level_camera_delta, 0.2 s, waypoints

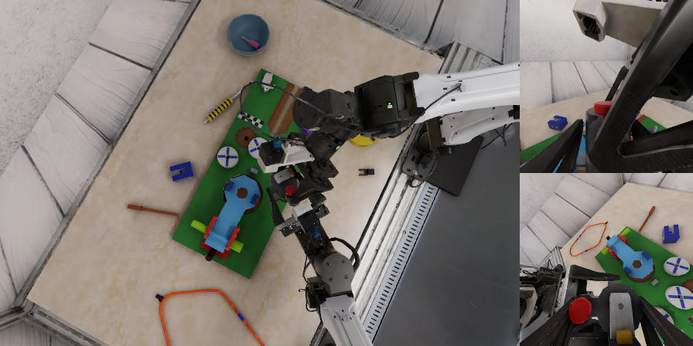R 56 616 62, -51 63 -59, -40 42 81, 76. L 53 641 58, -47 -6 88, 88 -3 47, 62. Camera 845, 0 99 13, 100 0 0

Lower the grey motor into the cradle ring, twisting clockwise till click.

R499499500500500502458 L503499494500500499501
